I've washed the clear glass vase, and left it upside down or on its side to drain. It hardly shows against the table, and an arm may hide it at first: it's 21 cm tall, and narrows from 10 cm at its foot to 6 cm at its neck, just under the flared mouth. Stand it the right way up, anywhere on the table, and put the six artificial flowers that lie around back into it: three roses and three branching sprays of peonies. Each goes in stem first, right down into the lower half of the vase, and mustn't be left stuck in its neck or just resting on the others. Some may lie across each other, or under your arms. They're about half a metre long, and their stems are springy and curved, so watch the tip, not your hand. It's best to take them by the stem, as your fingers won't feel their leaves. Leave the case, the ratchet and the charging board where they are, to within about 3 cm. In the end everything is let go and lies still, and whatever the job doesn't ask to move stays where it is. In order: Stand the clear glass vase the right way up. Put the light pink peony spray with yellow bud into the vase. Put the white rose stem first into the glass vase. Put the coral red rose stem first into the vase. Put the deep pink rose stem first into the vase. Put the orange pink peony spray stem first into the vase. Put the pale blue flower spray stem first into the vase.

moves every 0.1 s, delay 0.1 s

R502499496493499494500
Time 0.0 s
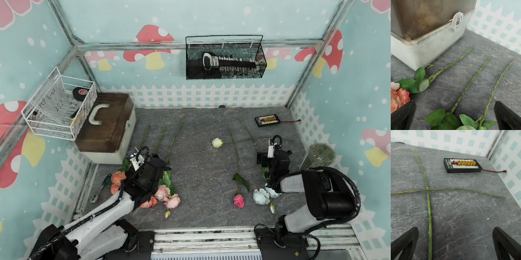C552 R598703376518542589598481490094 L447685350464546581586482548093

R504499492487498487500
R508495489480496478500
R511490489476494471500
R511491487473493468500
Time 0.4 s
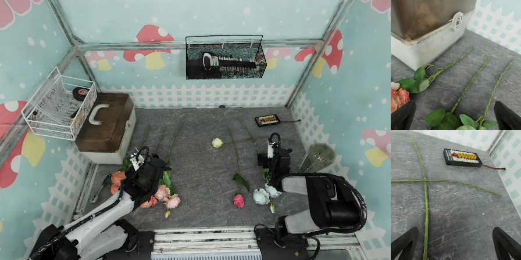C552 R599703374521549584595469495094 L447685350464546581586482548093

R512494482470493467500
R513495479469493467500
R514492478470493467500
R515488478471493467500
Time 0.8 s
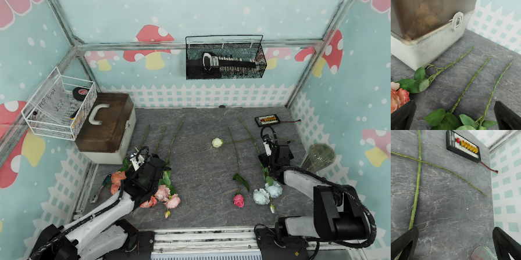C552 R602700371532561573581443513094 L447685350464546581586482548093

R515485478471493468500
R516483478471493468500
R516481478471493468500
R517481477471493468500
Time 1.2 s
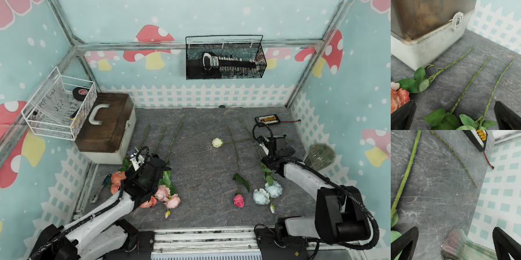C552 R605696367545567559560428535094 L447685350464546581586482548093

R517482476470493467500
R517482477469493467500
R517482477468493467500
R517480478469493467500
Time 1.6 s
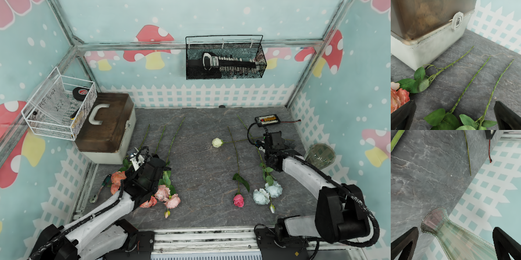C552 R608691362560565547534426558094 L447685350464546581586482548093

R517478479469493467500
R516477480469493467500
R516475481469494467500
R515475481469494467500
